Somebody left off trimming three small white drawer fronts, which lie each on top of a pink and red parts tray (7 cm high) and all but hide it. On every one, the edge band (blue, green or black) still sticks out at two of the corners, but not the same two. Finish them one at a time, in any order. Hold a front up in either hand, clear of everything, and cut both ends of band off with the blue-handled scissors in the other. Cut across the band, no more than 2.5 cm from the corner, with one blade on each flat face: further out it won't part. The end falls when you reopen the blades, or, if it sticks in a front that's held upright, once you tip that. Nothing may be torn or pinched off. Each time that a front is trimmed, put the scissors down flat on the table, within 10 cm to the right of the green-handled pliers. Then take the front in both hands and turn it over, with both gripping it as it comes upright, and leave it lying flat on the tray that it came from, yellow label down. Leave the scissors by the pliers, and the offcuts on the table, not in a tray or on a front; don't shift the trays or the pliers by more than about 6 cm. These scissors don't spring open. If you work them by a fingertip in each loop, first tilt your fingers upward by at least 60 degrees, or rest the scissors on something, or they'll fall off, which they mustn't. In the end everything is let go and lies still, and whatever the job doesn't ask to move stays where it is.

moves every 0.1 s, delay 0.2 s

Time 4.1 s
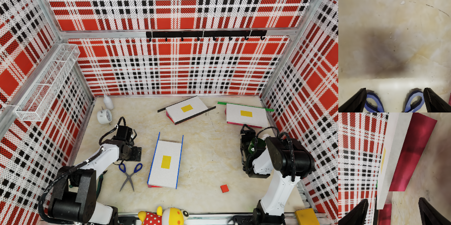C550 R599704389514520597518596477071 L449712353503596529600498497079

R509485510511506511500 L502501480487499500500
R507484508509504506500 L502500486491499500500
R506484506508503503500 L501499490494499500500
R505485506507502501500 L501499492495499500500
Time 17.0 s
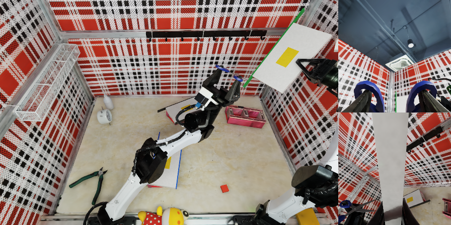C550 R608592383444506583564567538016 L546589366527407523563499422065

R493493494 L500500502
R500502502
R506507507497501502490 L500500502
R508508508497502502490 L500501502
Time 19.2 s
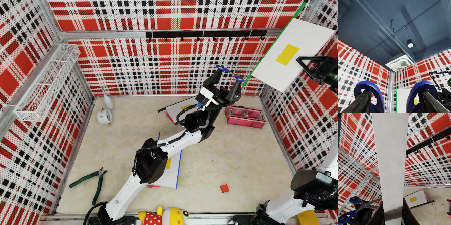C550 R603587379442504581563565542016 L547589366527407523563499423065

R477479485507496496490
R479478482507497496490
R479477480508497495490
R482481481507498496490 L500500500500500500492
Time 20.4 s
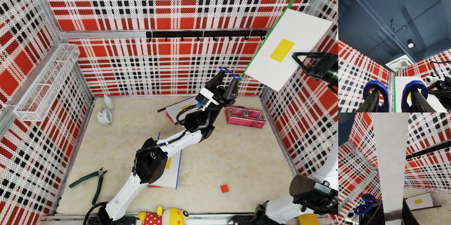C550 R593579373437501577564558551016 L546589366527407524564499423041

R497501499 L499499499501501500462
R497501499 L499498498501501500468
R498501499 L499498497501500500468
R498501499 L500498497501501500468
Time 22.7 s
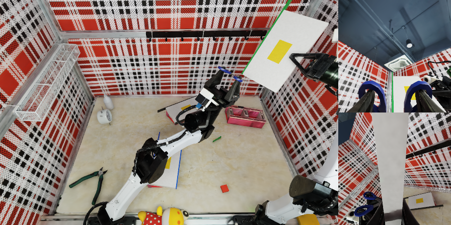C550 R592580373435501576562558553016 L547589366528407522563500422058

R515510513497503502490 L480489509499496500500
R523518521494504504490 L460478515500492500500
R530526529492504505490 L439466519501488498500
R523532534491502505490 L425459517502486497500
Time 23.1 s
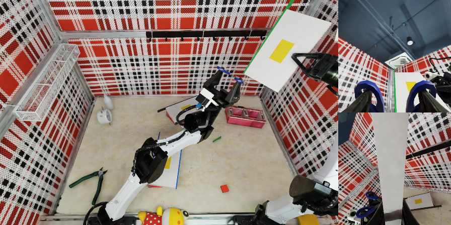C550 R593580373436501577564557552016 L546591368530408525564500423064

R512536535490500505490 L422458513503486497500
R485532529492495503490 L426464506503487498500
R462526522495491501490 L431472504502487499500
R438521516498486499490 L433479501501487500500
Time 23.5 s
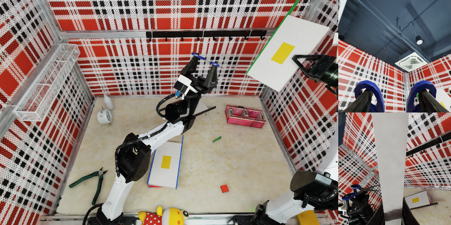C550 R599587380438504578562563546016 L524581375525408530575499434064

R429519511501485497490 L432481498501487500500
R425515505503486496490 L430482493501487500500
R425510499506487495490 L429482488501486499500
R425508496508487495490 L431485482501486500500
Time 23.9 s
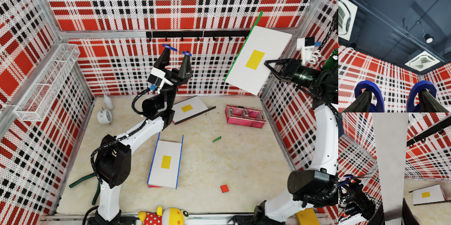C550 R579596386426508567553568551016 L502575377521408534584499446064

R426509495509488495490 L432488479501486500500
R427511495509488496490 L434493476501486500500
R429513496508489496490 L436496474500485500500
R429513495509490497490 L440502471500485500500
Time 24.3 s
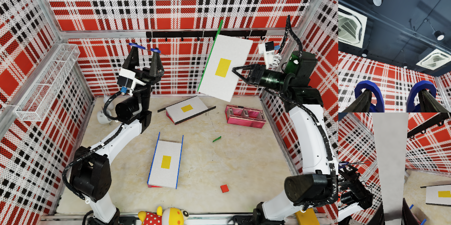C550 R549603384414510550543566561016 L475570370514408537593499463064

R429514496509490497490 L442504467500485500500
R428520497509491498490 L450507469500486500500
R428524499508491498490 L458508472500488500500
R428529500507492498490 L471508480499491501500
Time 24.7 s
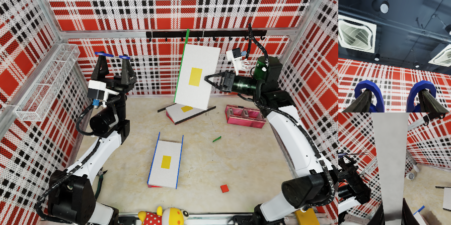C550 R528607378408510539536563569016 L457570360508408539597499478064

R427529499508493498490 L479509486499493501500
R427528496509494499490 L489507495499496501500
R427526492509494500490 L496505502
R428525490510495502490 L499503506
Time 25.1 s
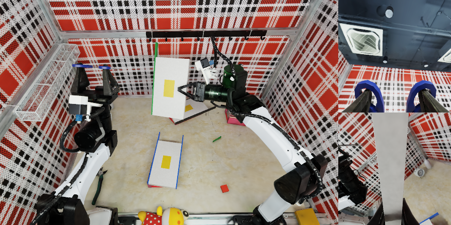C550 R504617374404512527528561574016 L447572351504408539599499489064

R429525489510495503490 L500503506
R443518490510497503490 L500503506
R456509492510498504490 L500503506
R476496495510500505490 L501503506
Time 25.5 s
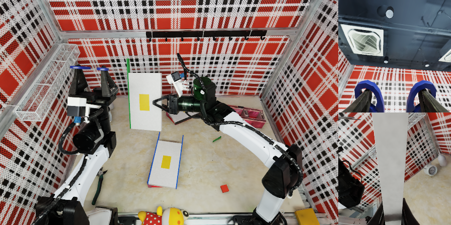C550 R481627367402512518522559578016 L446572350503408539599499489064

R488485497510500506490 L501503506
R495484501509501505490 L502503505
R496487502508501504490 L502502503
R497489502507501503490
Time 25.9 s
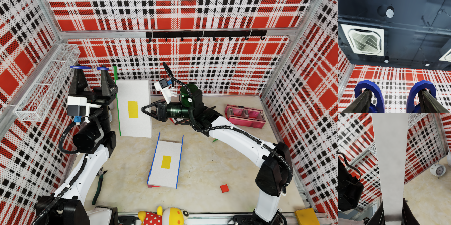C550 R473630363402511515519557580016 L446573351503408540599499490064

R497489502507501503490
R497489502507501504490
R497489502507501504490
R498490502506501503490
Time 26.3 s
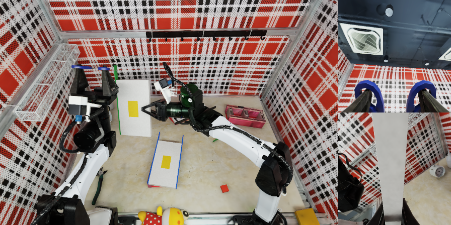C550 R473630364402511516519556581016 L446573352504409540599500490064

R498493501504500502490
R498496500
R498498500
R498499500
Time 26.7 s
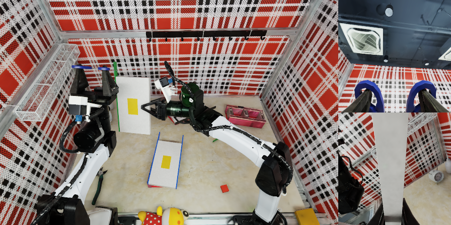C550 R473628364402507517518552583016 L446573352504409540599500490064

hold
hold
hold
hold
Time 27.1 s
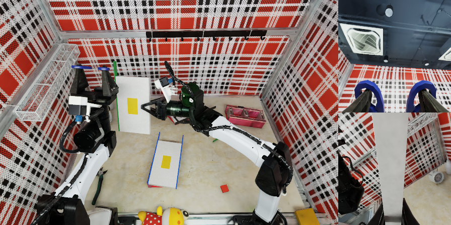C550 R472628364402507517518552584016 L446573352504408540599500490064

R500497500
R500496499
R501497499
hold
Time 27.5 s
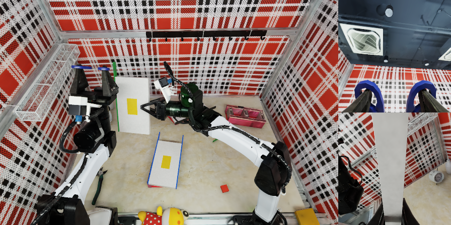C550 R472628364402507517518552584016 L446573352504408540599500490064

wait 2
R499496497500499501490
R497492494501499501490
R495485488502498502490
R494477483504497504490
R495477482504497504490
